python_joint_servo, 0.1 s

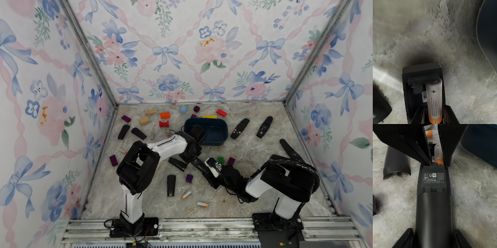R joints 53 101 18 54 7 4, 236 -31 15, 62 60 -51, 70 -72 0, 40. L joints -41 111 76 -39 -2 -83, 315 38 32, 21 -15 -97, 64 -73 25, 23. Camera -118 68 882, 61 0 -80, -3 -100 -2
right.servo_j([0.927, 1.771, 0.307, 0.936, 0.131, 0.062])
right.gripper.move(0.040)
left.servo_j([-0.713, 1.942, 1.318, -0.683, -0.039, -1.454])
left.gripper.move(0.023)

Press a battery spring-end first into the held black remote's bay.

right.servo_j([0.924, 1.776, 0.302, 0.954, 0.136, 0.067])
right.gripper.move(0.000)
left.servo_j([-0.695, 1.951, 1.447, -0.851, -0.069, -1.465])
